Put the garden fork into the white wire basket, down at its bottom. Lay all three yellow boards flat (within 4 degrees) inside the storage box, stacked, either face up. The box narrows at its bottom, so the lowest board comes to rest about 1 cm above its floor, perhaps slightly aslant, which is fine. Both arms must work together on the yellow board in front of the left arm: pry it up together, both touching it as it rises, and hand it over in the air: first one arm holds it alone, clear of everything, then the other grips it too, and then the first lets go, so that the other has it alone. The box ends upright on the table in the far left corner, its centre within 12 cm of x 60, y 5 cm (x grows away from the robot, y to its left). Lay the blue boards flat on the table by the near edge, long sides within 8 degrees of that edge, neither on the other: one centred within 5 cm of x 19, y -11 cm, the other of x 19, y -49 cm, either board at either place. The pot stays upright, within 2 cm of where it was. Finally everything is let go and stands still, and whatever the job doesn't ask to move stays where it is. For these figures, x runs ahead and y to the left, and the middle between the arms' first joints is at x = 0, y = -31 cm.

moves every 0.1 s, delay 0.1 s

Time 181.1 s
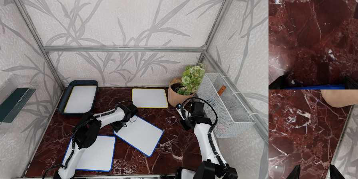C546 R583686360512585552584463540044 L470718374466590528559497581084

L501499502
L501498502
L501497502
L501497502
L506496496501499496500
L511496490501497494500
L515495484502496491500
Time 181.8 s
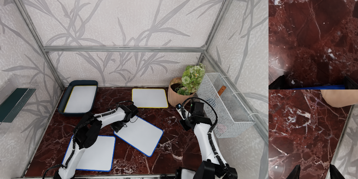C546 R583686360512585552584463540044 L470718374465589529559498580084

L518495480502494489500
L522495474502493487500
L527495471501492486500
L530495471501492486500
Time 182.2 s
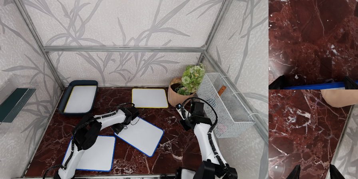C546 R583686360512585552584463540044 L471717370465588532557492582084

L532495471501492486500
L534495472501494486500
L535495471500496486500
L536496472499499486500
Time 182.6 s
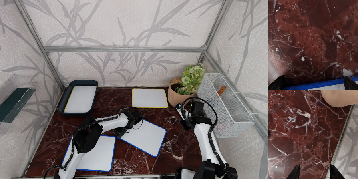C546 R583686360512585552584463540044 L476717364465587535554488583084

L537496473498501486500
L538496473497502487500
L539496473496503487500
L541496474496504487500
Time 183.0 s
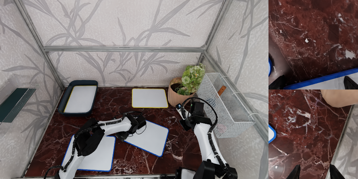C546 R583686360512585552584463540044 L481717360467587536557487581084

L541496476496504487500
L541496478497504488500
L540496480498505489500
L536496483498504489500
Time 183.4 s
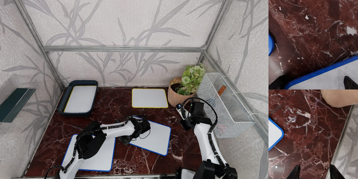C546 R583686360512585552584463540044 L488717353471589536562488578084

L532496486498503490500
L524490492498501490500
L517484496499500490500
L510474499499500490500
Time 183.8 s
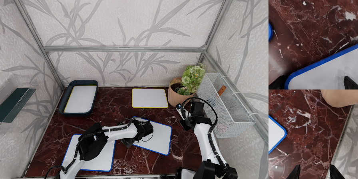C546 R583686360512585552584463540044 L491717351472589536564489576084

L505464501499500490500
L505465500499500490500
L506465501501500491500
L504466504503500492500
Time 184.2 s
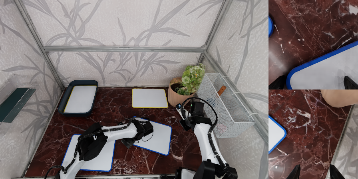C546 R583686360512585552584463540044 L492717349476592532563490577084

L503465505504500493500
L502465506504500493500
L502465506505500493500
L502467506504500494500
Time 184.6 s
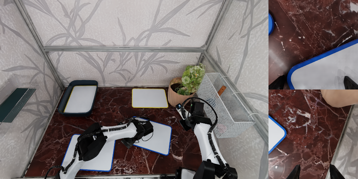C546 R583686360512585552584463540044 L493714349478592532563488577084

L501476505503500496500
L500487503
L501494503
L502496502
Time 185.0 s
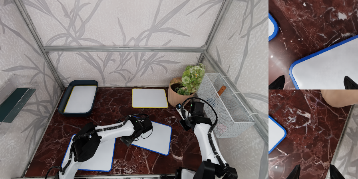C546 R583686360512585552584463540044 L492709349480592534562485577084

L503496503
L503497503
L502498502
hold
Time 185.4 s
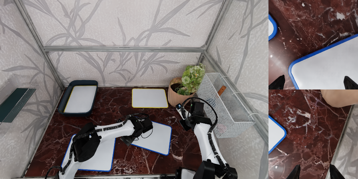C546 R583686360512585552584463540044 L493708350481592534562485577084

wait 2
R486504506501504502508 L494497513504505501500
R473508512501508505508 L487494524506509502500
R464512517501511507505 L481492534508513503500
R463516519500515508509 L482493540509515504500
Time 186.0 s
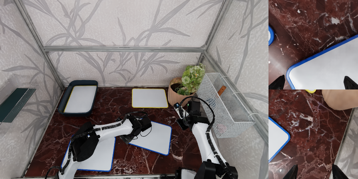C546 R577686362511585552585465539052 L490707354482591537565483574084

R467516519501518507509 L487496542510517504500
R467513520503519507505 L492498542510518504500
R468509523504520507508 L495500544510518504500
R467507525505521507508 L499498546511518504500
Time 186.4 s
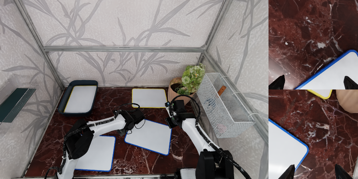C546 R562694366510587548592474529064 L484705367484587547577481561084

R467506526505521507505 L501498548511518504500
R466507525505520507509 L502499548511518504500
R467508524505520508508 L503502548511518505500
R466509524505520507500 L503505548510518505500
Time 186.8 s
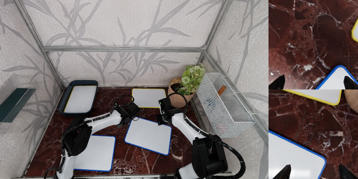C546 R550698373511587547597480515076 L482702382490581557585477547084

R466510523505519507507 L505509549510518505500
R465511523504519507507 L507513550509519505500
R466512523504519507500 L510515550509519504500
R466514523504519507500 L514512551509520503500
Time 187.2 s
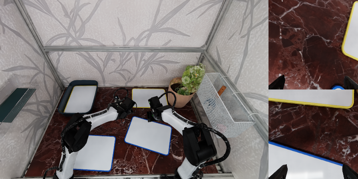C546 R537702379511588547599487500083 L479702396494576565593480532084

R466517521504519507500 L516509551510520502500
R469517518503518506500 L517507549510519501500
R479512514503514504500 L516508537508515500500
R484510512503512503500 L517509530507513500500
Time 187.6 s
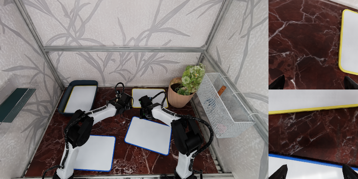C546 R526708385511588546599495486083 L479703409501571570597482517084

R487510510503511502500 L517510525506512500500
R486511510503510502500 L516510524505511499500
R487512508502508501500 L513511522505509499500
R490510507502507500500 L511511520504508498500
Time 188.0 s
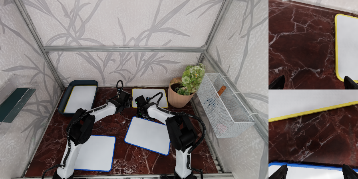C546 R522711387511588545597499478083 L480703414505568573598484508084

R492507508502506500500 L512511517504507498500
R493506507502506500500 L513511516504507498500
R493506506502505499500 L513511515504506497500
R493507505502505499500 L512511515503506497500
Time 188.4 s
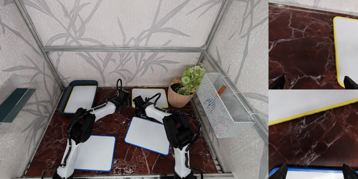C546 R520713388511588545596502473083 L481703417507567574599485504084

R493507505502504499500 L511510515503505497500
R496506504501503498500 L511510513503504497500
R498504504501503498500 L511510510503504497500
R499502503501502497500 L511511508502503497500
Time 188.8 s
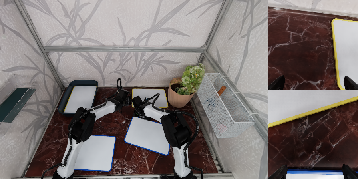C546 R518714389511588545596503471083 L481703419508566574599485502084

R500502501501502497500 L511511507502503497500
R501503501501501497500 L511512507502503497500
R501504500501501496500 L510512506502503497500
R500503500500501497500 L509510505501502497500
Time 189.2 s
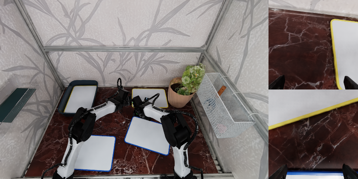C546 R518714390512588546595503470083 L482705420510566575599485500084

R500502501 L506504504501501498500
L504498503
R502500499 L503495503
R502500498 L502496501
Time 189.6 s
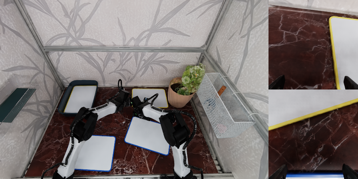C546 R517714390514587547595502469083 L483706421512565575599483499084

R502500498
R501500498
hold
hold
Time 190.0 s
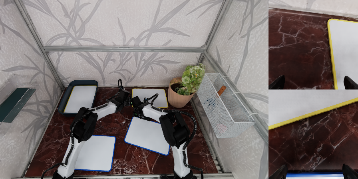C546 R518715390514588546595501469083 L483706422512565575598483499084

hold
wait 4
L498501499
hold
hold
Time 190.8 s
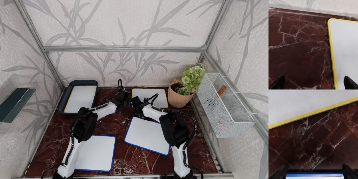C546 R518715390514588546595501469083 L483706421512565575599483499084

hold
R499506501
R499513501501499500500
R499516501
R499520500
R499520500
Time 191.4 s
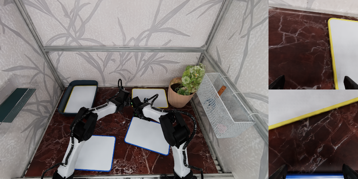C546 R518716390514587547595502469083 L483706421512565575599483499084

R499518500
R499514499
R500512499
R500510498
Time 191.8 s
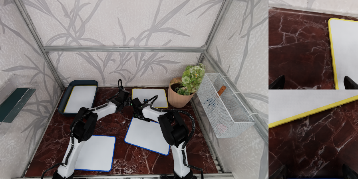C546 R517718390513587547595502469083 L483706421512565575599483499084

R500510498
R497510490498497499500
R495510483497495500500
R492509478497494500500
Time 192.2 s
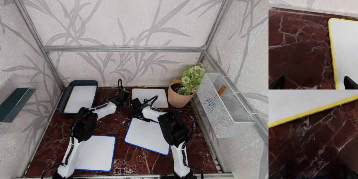C546 R517719389514587547595501470083 L483706421512565575599483499084

R489505475496493501500
R487505469494492501500
R486505466493492501500
R487505463493491502500
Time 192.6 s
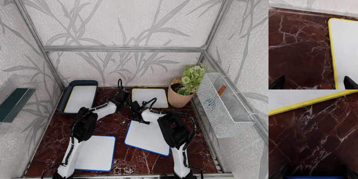C546 R515719384511587549597501475083 L483706421512565575599483499084

R488505461492491502500
R489505459491490502500
R488505459491489502500
R490505459491489501500
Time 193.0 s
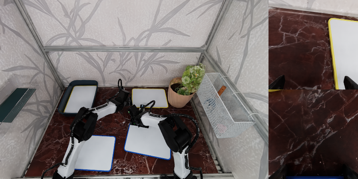C546 R512719377508588547598501482083 L483706421512565575599483499084

R491505459491489501500
R492505460491490501500
R494505461491491501500
R495505462491491501500
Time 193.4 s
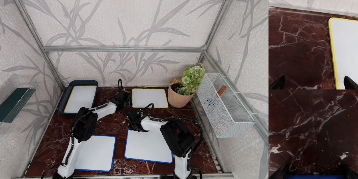C546 R509719367503590544600501492083 L483706421512565575599483499084

R496505463491492500500
R497505466492493500500
R498505468492494500500
R500501477493495500500
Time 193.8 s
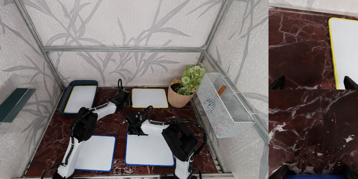C546 R507719360500591542600501498083 L483706421512565575599483499084

R502497486493497500500
R503487496494498500500
R502477504495498500500
R501478505497498501500
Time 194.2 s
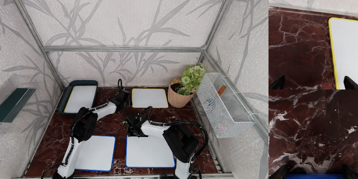C546 R507718358500593537600500500083 L483706421512565575599483499084

R501483505
R502491499
R501493498
R499492500
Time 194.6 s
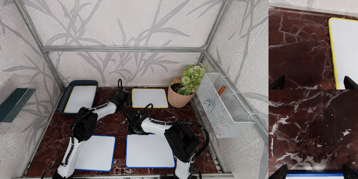C546 R507716359500593536600500500083 L483706421512565575599483499084

R499492501
R499492501
R499493502
R498495502
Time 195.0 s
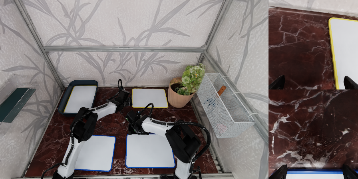C546 R508714358499593536600501501083 L483706421512565575599483499084

R499498501
hold
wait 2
R513497508504499500500
R525493516508498501500
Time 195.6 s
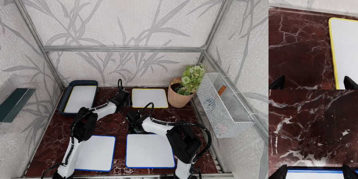C546 R508714359498593536600501501083 L483706421512565575599483499084

R534492521511498502500
R535493524512497503500
R532495526513495503500
R529497526513494503500
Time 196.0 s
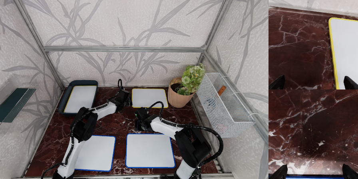C546 R521710366496589545600504500083 L483706421512565575599483499084

R528498527514493503505 L503500501
R527497529515493503505 L506500501
R526497530516493503500 L508500502
R526497532516493503500 L521503504
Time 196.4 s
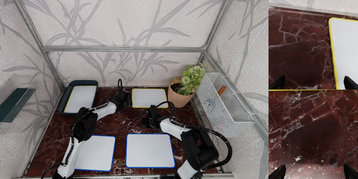C546 R533710373494584555600506503088 L483706421511565575599483500084

R525496533517492504500 L535505506
R524496533517492504500 L545512507
R523498534517492504500 L544529503497500501500
R522501535516491503500 L538540500495499503500
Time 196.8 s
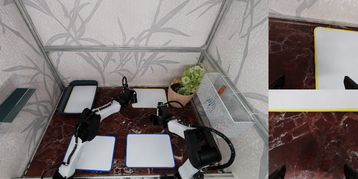C546 R545709383490575566600508506088 L497701424515560578598479497084

R521506534515491503500 L532542501494498504500
R521508534514491503500 L518533501495498504500
R518507535515492503500 L506526499495498503500
R515505534515492503500 L497522497496498504500
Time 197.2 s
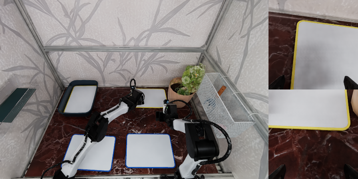C546 R555712392486567573599510510088 L506707424515562577598480497084

R507500529514493503500 L497518499497499503500
R504495529514493503500 L497517501498499502500
R502495528513494502500 L498517501498499502500
R503498526511495502500 L498516501
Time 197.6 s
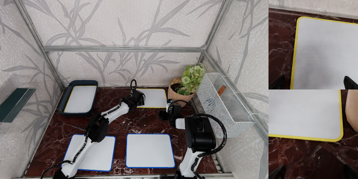C546 R559713399482560578598511515088 L506707424514563576598481498084

R503501522509496502500 L498514500
R501501518508496502500 L499509499
R501501516507496502500
R500502514507496501500 L500497501
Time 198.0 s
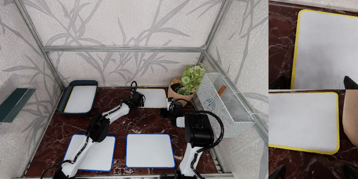C546 R561713404480555581598511517088 L505712424512565575599483499084

R501503513506497501500 L501496501
R500504513506497501500 L501497501
R500504512505497501500 L501497501
R499503509505498501500 L500497501
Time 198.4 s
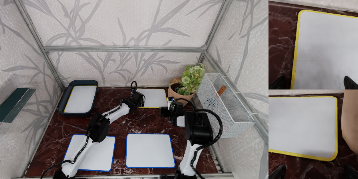C546 R562714407478553582598511518088 L505712424512565575598483499084

R498502506504498501500 L500498501
R497502505503498501500
R497504504503498501500
R498504503502498501500
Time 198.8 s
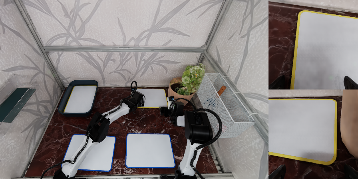C546 R562713407478551583598511519088 L505712424512565575598483499084

R498504503
R499501502
R499499502
hold
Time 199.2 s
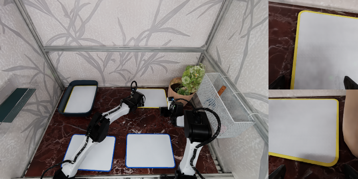C546 R562714408476550583597512521088 L505712424512565575598483499084

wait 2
R500502499
R500502499
hold
R500504505500502500500 L501502500
R500507511500505501500 L501506500
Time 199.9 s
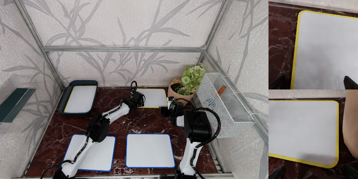C546 R562714409476549584597512521088 L505711424512565575598483499084

R500508515500506501500 L501509500
R501507515500508501500 L501512500
R498504513500506501500 L500516499
R497503511500504501500 L499519498
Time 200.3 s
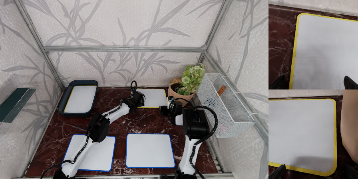C546 R562717413480550584598512517088 L506710425513563576598481499084

R498504509500503501500 L499521497
R499505507 L498522496497500502500
R498504504 L498522496497500502500
R498503501 L497521495497500503500
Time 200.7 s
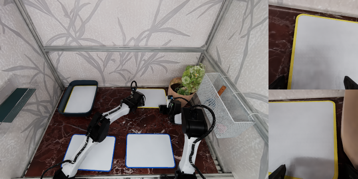C546 R562718416481549585598511516088 L506711425513563577598480499084

R495504500 L498520495497500502500
R493503500 L499519496497500502500
R489503500 L500519495497500502500
R486503499 L502517495497500502500
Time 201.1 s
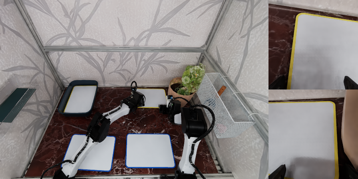C546 R562718416481549585598511516088 L506713425513563577598481499084

R485503499 L503512496498500502500
R486502499 L505507496
R489502495 L502504493
R488502491 L500504490
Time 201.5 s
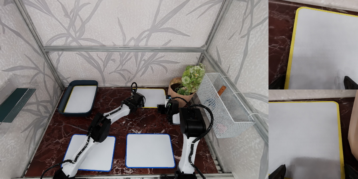C546 R559718416482549585598511515088 L506715425512564576598482500084

R485503484 L496504483
R482503477 L493504475497501501500
R480503471498500502500 L491505469496501501500
R480502469497500502500 L491505467496501501500
